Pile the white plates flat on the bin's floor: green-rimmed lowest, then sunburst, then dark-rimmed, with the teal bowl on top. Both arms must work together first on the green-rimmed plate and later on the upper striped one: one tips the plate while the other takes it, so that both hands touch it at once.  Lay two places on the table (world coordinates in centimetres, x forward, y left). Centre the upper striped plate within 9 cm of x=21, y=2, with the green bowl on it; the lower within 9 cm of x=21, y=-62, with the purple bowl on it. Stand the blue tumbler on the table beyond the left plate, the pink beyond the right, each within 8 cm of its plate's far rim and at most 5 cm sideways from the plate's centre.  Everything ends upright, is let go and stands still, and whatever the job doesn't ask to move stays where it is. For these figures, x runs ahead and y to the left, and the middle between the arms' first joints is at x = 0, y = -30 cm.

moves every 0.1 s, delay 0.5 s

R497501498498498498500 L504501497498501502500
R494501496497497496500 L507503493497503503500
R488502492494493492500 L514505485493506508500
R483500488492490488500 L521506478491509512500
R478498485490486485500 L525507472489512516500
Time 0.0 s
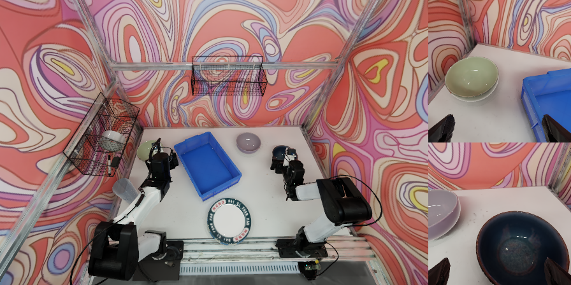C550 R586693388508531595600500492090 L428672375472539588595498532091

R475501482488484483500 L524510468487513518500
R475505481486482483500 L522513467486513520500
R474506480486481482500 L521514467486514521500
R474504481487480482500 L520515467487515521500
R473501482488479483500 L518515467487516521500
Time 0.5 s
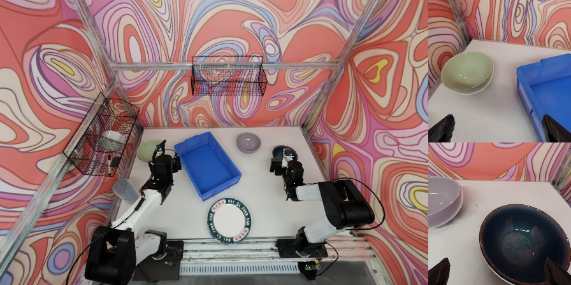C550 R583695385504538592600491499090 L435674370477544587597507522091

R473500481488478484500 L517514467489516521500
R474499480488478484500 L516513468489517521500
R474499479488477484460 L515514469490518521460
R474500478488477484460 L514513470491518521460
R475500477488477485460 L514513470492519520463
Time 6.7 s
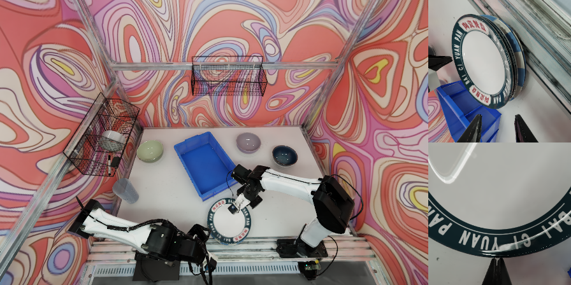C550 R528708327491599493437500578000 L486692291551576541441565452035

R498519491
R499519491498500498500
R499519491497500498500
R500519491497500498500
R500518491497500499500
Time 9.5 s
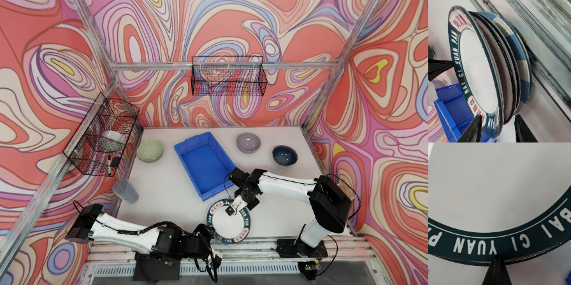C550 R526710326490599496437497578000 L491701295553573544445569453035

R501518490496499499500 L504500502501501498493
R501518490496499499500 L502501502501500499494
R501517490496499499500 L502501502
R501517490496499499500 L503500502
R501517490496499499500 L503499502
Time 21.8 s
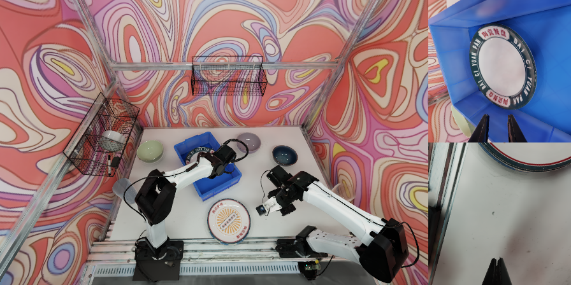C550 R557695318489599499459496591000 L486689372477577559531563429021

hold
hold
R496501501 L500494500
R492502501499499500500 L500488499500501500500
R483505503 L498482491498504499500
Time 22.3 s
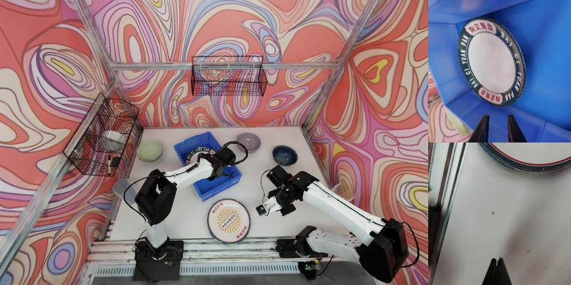C550 R557695318489599500460496591000 L485691370477580556530561426021

R474507504497499500500 L497475484497508497500
R466508507 L495475473495513495500
R460507510499502502500 L491483463493517494500
R456506511500503503500 L490495456492521496500
R455506511500504503500 L492501455491523496500
R456506510500504503500 L496502456493525496514
R458505509501504503500 L500500457495526495514
R466503507501504504500 L502501457498528495507
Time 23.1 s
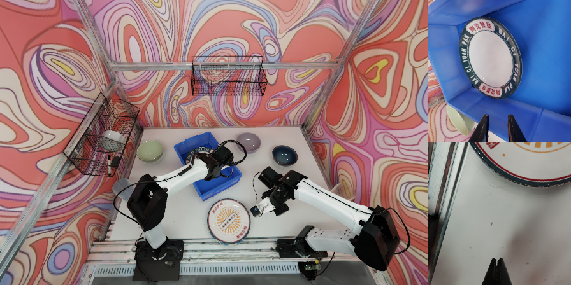C550 R550699318492600495457501590000 L483684363486582555527557422021

R473502505501504504500 L505501458500529495500
R482500504501503503500 L506502461501530496500
R486498503 L509503462503530496500
R489497502 L510504465504530497500
R491497502 L511505465505530498500
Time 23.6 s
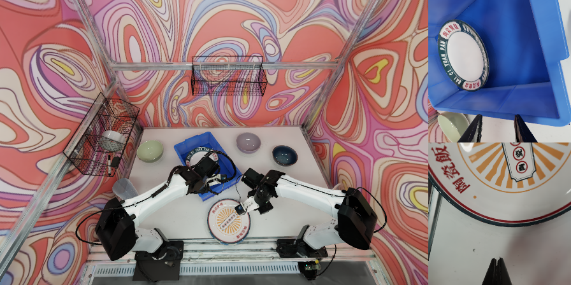C550 R536703321492600495458501591000 L478684344504587549507548413034

R492498501 L511505468506530498500
R492498501 L511506469506530498500
R493498501 L511507470507529498500
R496499500 L512507470507529498500
R498500500 L513507470507529498500
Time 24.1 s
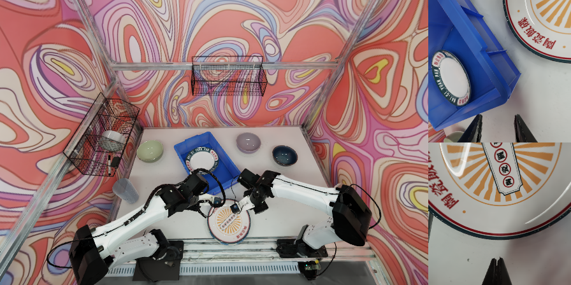C550 R534703321490599496461499592000 L477686327524586545478550416034

L512507471508529497500
L512506473508528497500
L511505476507525496500
L511501482506521496500
L510502485505518497500
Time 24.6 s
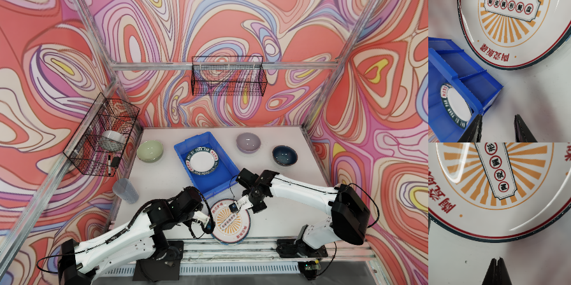C550 R532703322489599497461499592000 L478690313539583540451555432034

L510500486505516496500
L510500487504514496500
L510499489504513496500
L509498491503511496500
L509498491503511496500
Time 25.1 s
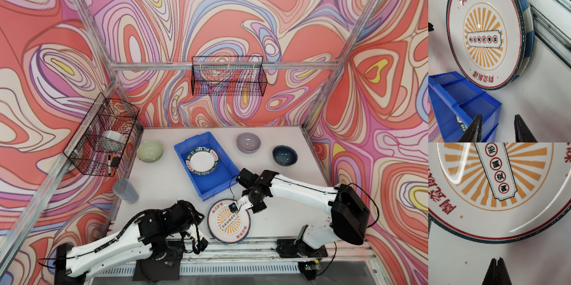C550 R532703322489599496461499592000 L479693304551579533437561453034

L509498490503511495500
L509498492502509496500
L509497495502507496500
L508496497501505496500
L508496498501504496500
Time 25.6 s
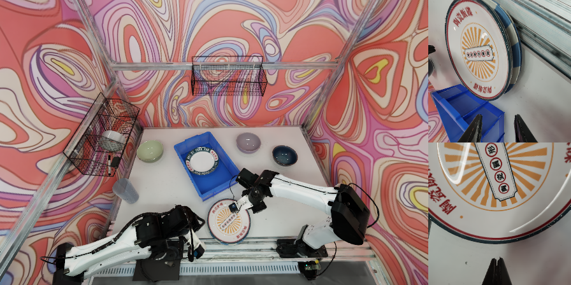C550 R532703322489599496461499592000 L479695300556577529432564464034

L508496498501503496500
L508496499501503497500
L507496499501503497500
L505497499
L503499500
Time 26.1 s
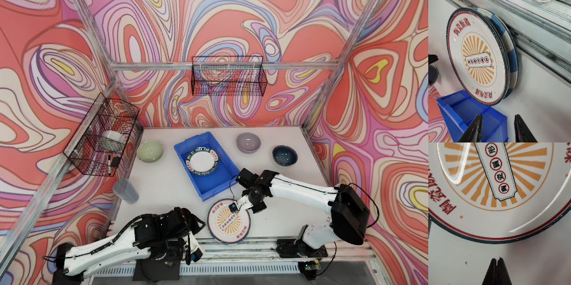C550 R532703322489599496461499592000 L480695298559576527431565468034

hold
hold
hold
hold
hold
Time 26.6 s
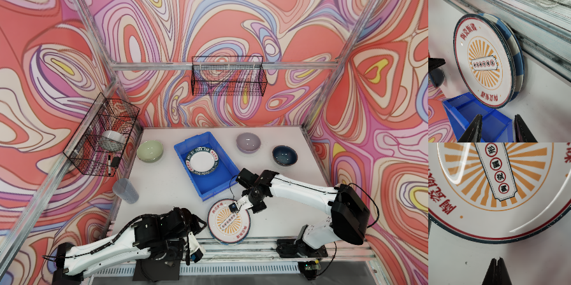C550 R532703322489599496461499592000 L482694298562574527432567471034

R500502499
R500505499
R500511498
R501516497
R502519497
R500519498
R498518499
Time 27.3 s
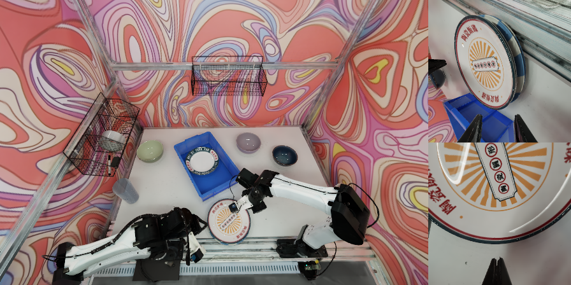C550 R531703322488599497461498592000 L482694298562574526432567471034

R497518499
R495516499
R495516497
R496516496
R497516495
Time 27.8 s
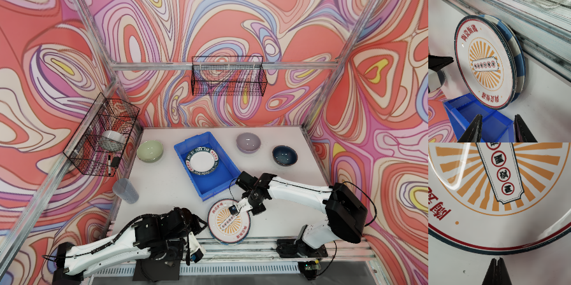C550 R532709321490599496460500592000 L482694298562574526432567471034

R495517494
R494519493
R493519493
R493517493
R494515493
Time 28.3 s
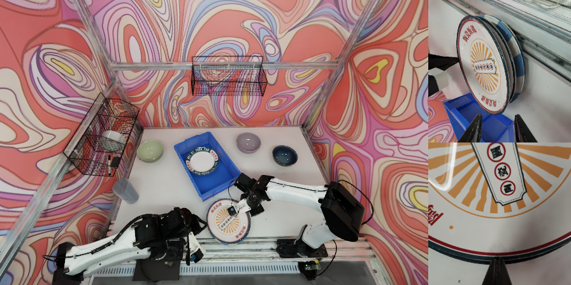C550 R531711321489599497460498592000 L482694298562574526432567471034

R496514493
R499513493497500499500
R505513494497501497500
R510514496498501495500
R511514496498501494500
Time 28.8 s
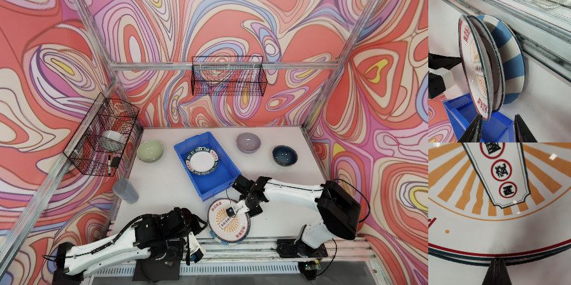C550 R529713321489599498460497592000 L482694298562574526432567471034

R511514496498501494500
R511514496498501494500
R511513496498501494500
R512513496498501494500
R512513496498501494500
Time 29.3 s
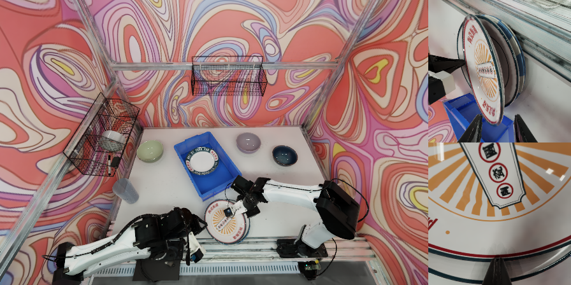C550 R526713320485599497460496591000 L482694298562574526432567471034

R512513496498501494500 L500501500499499502500
R512513496498501494500 L501501500499499503500
R512513496498501494500 L503503501499499504500
R512513496498501494500 L506502503500499504500
R512513496498501494500 L510503506
R512513496498501494500 L515502508
R512513496498501494500 L518501509502499495500
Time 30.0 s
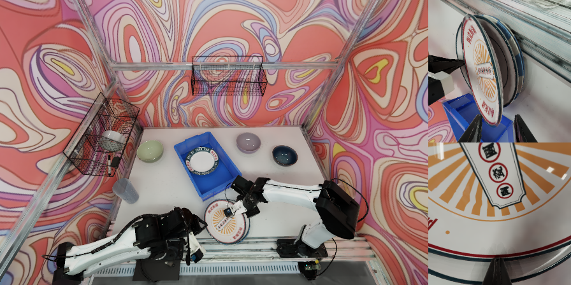C550 R526713320484599497460497591000 L482695298560576525430565471034

R512513496498501494500 L517503509502499495500
R512513496498501494500 L515502507502499495492
R512513496498501494500 L513499506502499495492
R512513496498501494500 L511496505502499495485
R512513496498501494500 L508495504502499495490
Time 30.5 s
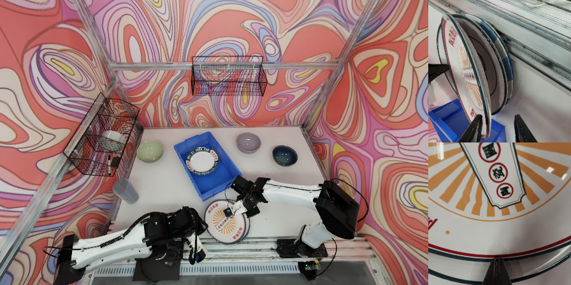C550 R526713320484599497460497591000 L483700298554581523425559469034

R512513496498501494500 L506495504502499496488
R512513496498501494500 L504495503502499497493
R512513496498501494500 L504495503501499497494
R512513496498501494500 L503496503
R512513496498501494500 L502496503
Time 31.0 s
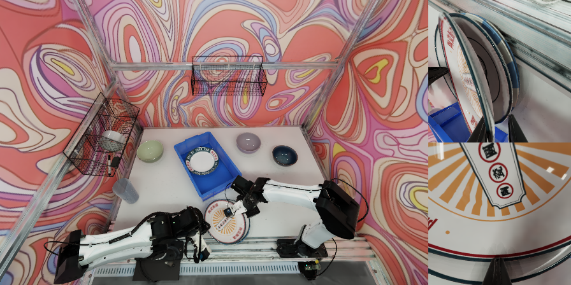C550 R526713320484599497460497591000 L486702299555580524426560470017

R512513496498501494500 L501497501
R512513496498501494500 L501497501501500499495
R512513496498501494500 L501497501501499499495
R510506497499501495500 L501498501
R509500498499501496500 L501498501
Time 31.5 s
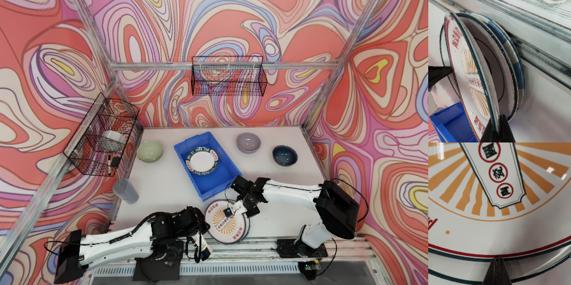C550 R526713320484599497460497591000 L487702300556579524427561470005

R511488497500500498500 L504495503501500497496
R513477496500500499500 L506492504502500496496
R521472489 L511483505503500493496
R526470486 L515474506505500490496
R533475482 L521463509508501488496
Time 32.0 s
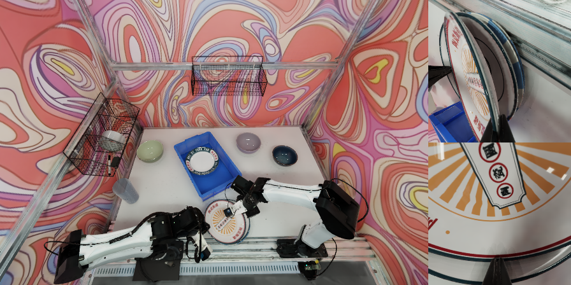C550 R526713320484599497460497591000 L487702300556579524427561469005

R540483478 L526451511510502485496
R543488475499499497500 L530439513513504482496
R542489475 L533431514516505481496
R539489477 L530429518517502482496
R538491478 L528427523518499483496
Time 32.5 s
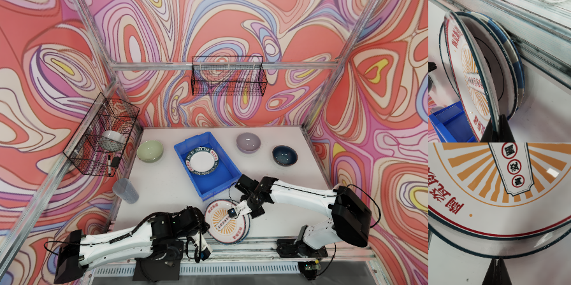C550 R531704317483598498460495591000 L487702300556579526427561469005

R528495484 L523438520515498484496
R523498487 L519441526513493485496
R518500489 L515442531511489486496
R514500492499500499500 L515445528510490486496
R511500495 L512444534508485485496
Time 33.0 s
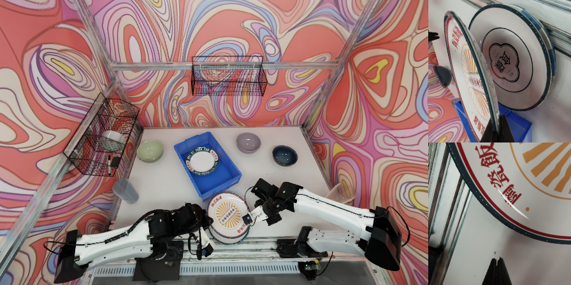C550 R544699309482598498459494591000 L492689305562571534432570478005

R508501497 L508446539506481485496
R505501497 L506448545504477486496
R504501497 L503448549503474486496
R504501497 L501453549502473486496
R503501498 L499458548502473487496
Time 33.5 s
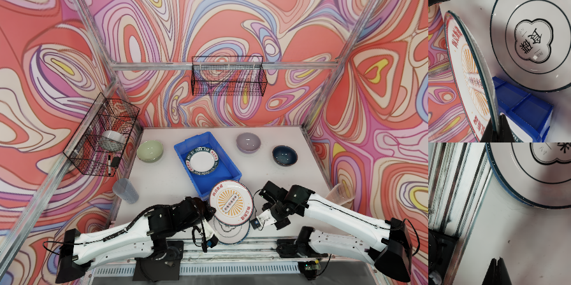C550 R550697306483599498459495591000 L493680312560566545436573477005

R502500498 L497464547501472489496
L496467547501472490496
L495468548501472490496
L493470549501472490496
L492472550501471491496
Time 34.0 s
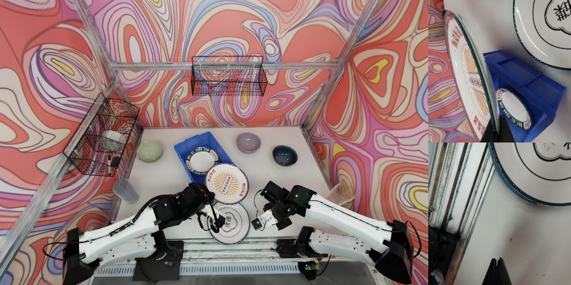C550 R551698305484599497459496591000 L492673328545567560448574457005

L491474550502471492496
L490476550502471492496
L488478550503471493496
L487479549504472493496
L488480545505474494496
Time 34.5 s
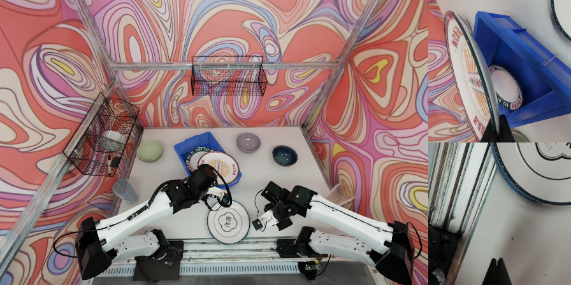C550 R551698305484599497459496591000 L488671343523572566466569436005

L490480537506479494496
L491479532507482495496
L492479529507485495496
L493479527507486496496
L494479525508488497496
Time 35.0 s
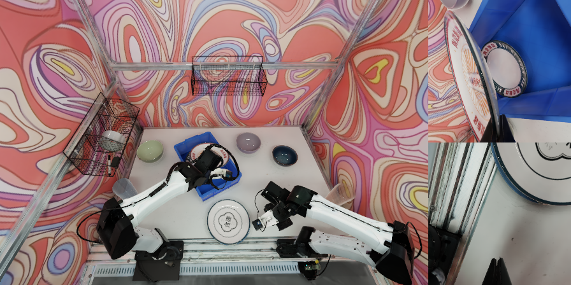C550 R551698305484599497459496591000 L484672360502576565490565424005

L495480522508489498496
L495480519508491498496
L495479519508491498496
L494479520508491498496
L494479521508491499496
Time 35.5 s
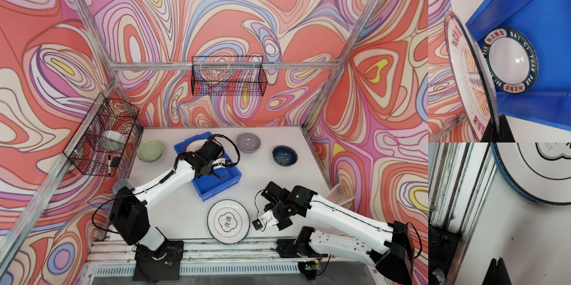C550 R551698305484599497459496591000 L482673367494578563504563423005

L494480519508492499496
L495480516508494500496
L496479513509495500496
L497479513509496500496
L497478513509496499496
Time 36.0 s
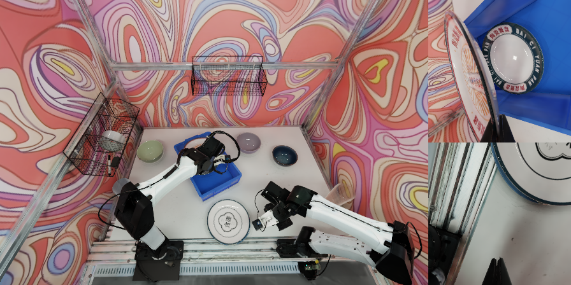C550 R551698305484599497459496591000 L481673371490578562510562423005

L497479513509496499496
L498480512508496499496
L498485509506497499496
L500491506504498499496
L500497503
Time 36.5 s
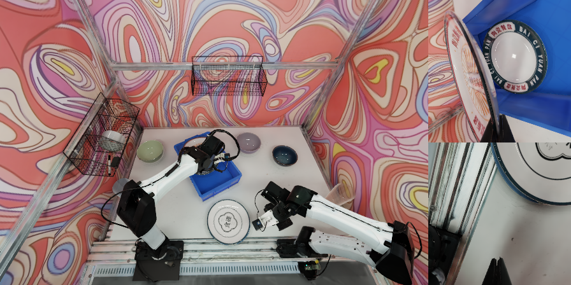C550 R551698305484599497459496591000 L480673372489578562511563423005

hold
hold
hold
hold
hold
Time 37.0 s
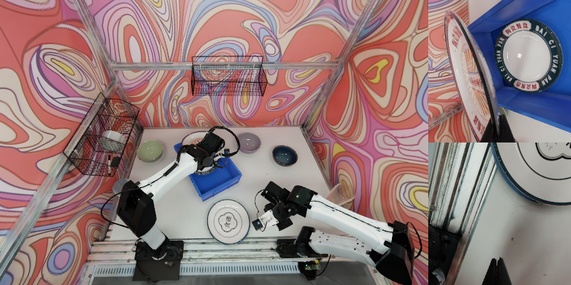C550 R551698305484599497459496591000 L479668375487574566514568428005

L501505500499499500496
L502509501498497500496
L504519502496492500496
L505527503494488500496
L504527501494487500496
L501525497494488501496
L499523493495492501496
L499523493497495502496
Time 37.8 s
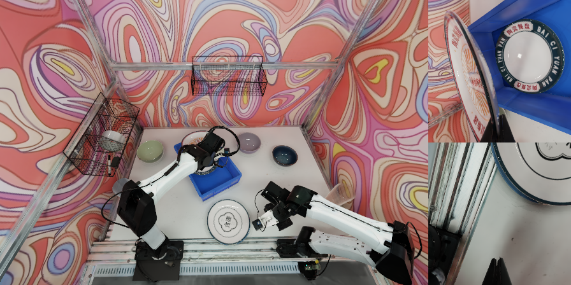C550 R551698305484599497459496591000 L480669376486574566517567428005

L499531493497498503496
L499543493497500504496
L499553492496501505496
L499555492496501504496
L500546494498501503496
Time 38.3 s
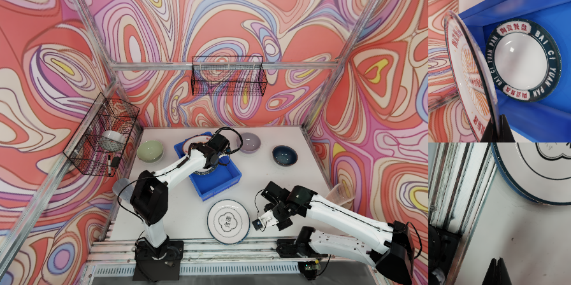C550 R551698305484599497459496591000 L481678378479577560529564428005

L501537495
L501530494498501502496
L500528492496501502496
L498527487494502503496
L496528483491503504496
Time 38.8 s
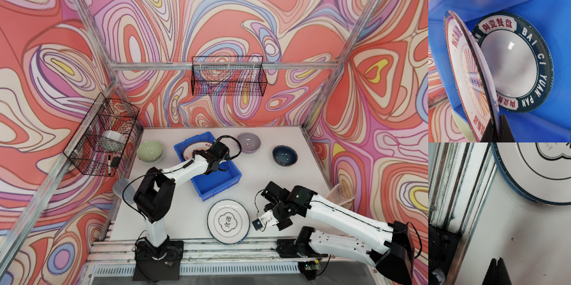C550 R551698305484599497459496591000 L480694378477578558529562427005

L496525482491503504496
L497523483491503504496
L497521483491503503496
L497521483491503504496
L497525482491503504517
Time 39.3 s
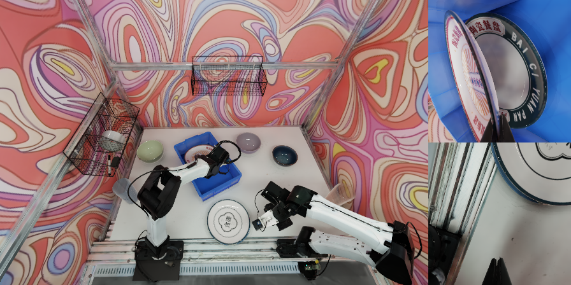C550 R551698305484599497459496591000 L481700378478578559529563428005

L497529481490503504517
L497538479489503504513
L496546475487503505500
L495549473487503505500
L495547473487503504500
L496535473488503503500
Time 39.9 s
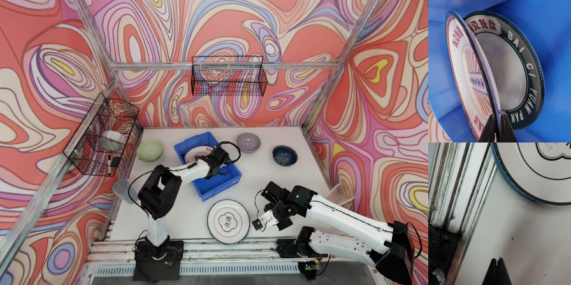C550 R551698305484599497459496591000 L481700378478577559530563429021

L499525472489503503500
L501514468489503503500
L501507464489503503500
L499501463489503504500
L496496463489502504500
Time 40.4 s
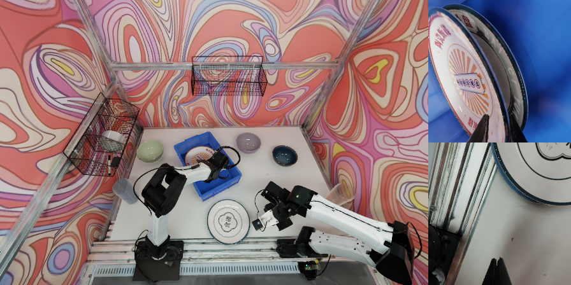C550 R551698305484599497459496591000 L481709376477579557528562426021

L496486470491502504500
L496477478494501503500
L497463487497501502500
L497456489498501502500
L495465486496502503500
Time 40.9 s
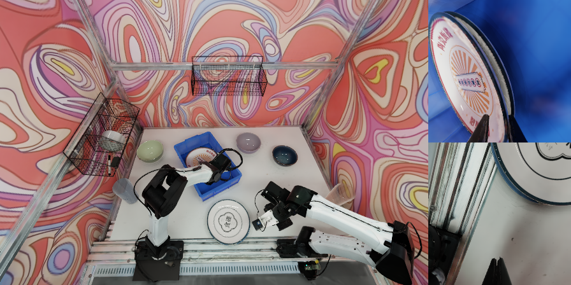C550 R551698305484599497459496591000 L484707373478579557528561426021

L494479483494502505500
L492499478490503507500
L492512477488503507500
L493517476488503507500
L494516477489503506500
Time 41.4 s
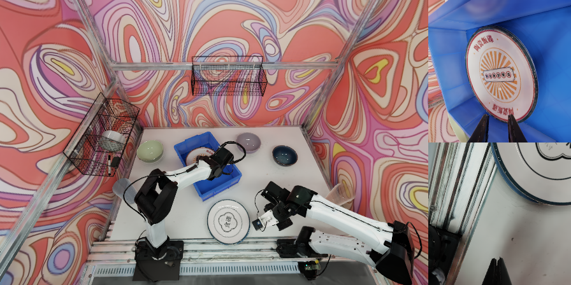C550 R551698305484599497459496591000 L486687376481573565533567434021

L495516478489503505500
L495516479489504505500
L495515480490503505500
L495513483491503504500
L495512486492502503500
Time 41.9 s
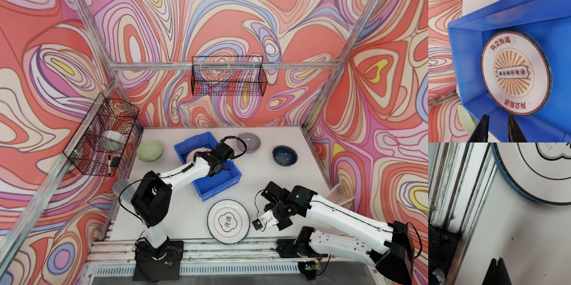C550 R551698305484599497459496591000 L485683376479572566533568435021

L495509491495501502500
L497505496497501501500
L499502499
hold
L500499502
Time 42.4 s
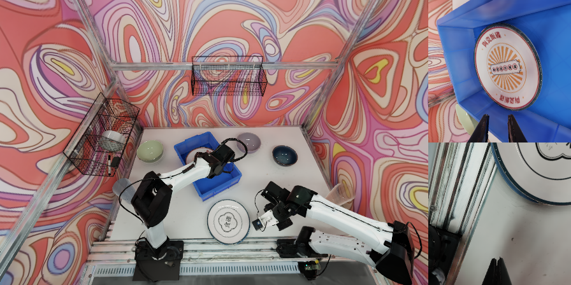C550 R551698305484599497459496591000 L485686372478576561529565430021

L500498502
L500498502
L500498502
L500498502
L500499501
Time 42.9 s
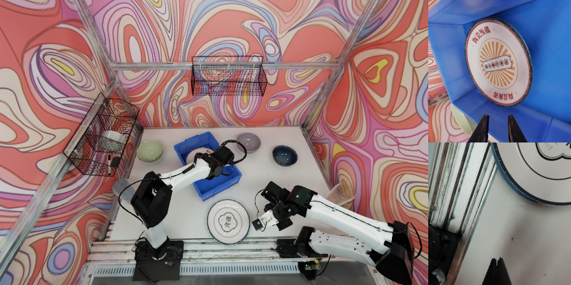C550 R551698305484599497459496591000 L484687370478578559528563427021

L500499501
L500498501
L501499501
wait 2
R497501503 L500493500
R494502506500500499500 L500487499
R486504512500499498500 L497482490498502496500
R479504518 L495478481497504493500
R470502526502498500500 L494485468494508490500
R465501530503497501500 L492498457491512489500
R463502532503497501500 L492512452489515491500
R463504531503496501500 L495516452490516491500
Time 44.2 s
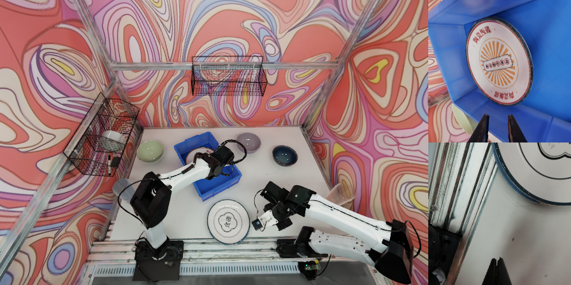C550 R551699305487599495459500591000 L484685370479578559528563427021

R465504529504496501500 L500514454492518491513
R467503528504496501500 L504512455495520491513
R474502522504496501500 L507511456497523493507
R480501518504497501500 L510512456499525495500
R488499512503497500500 L512512457500527498500
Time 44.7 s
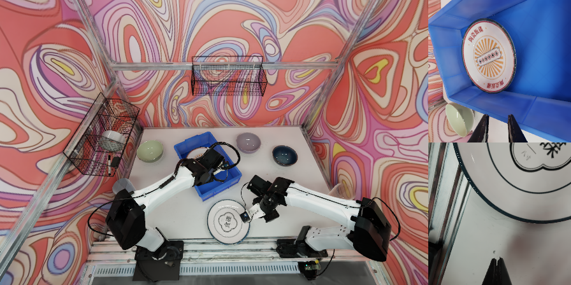C550 R540703314490599492458503591000 L480680354497583556527555421021

R493498508503498500500 L513513458501528499500
R495498506503498500500 L513514460503529501500
R496498505503498500500 L512515462503529502500
R497498505503498500500 L512515464504529503500
R497498505503498500500 L512514466505529503500
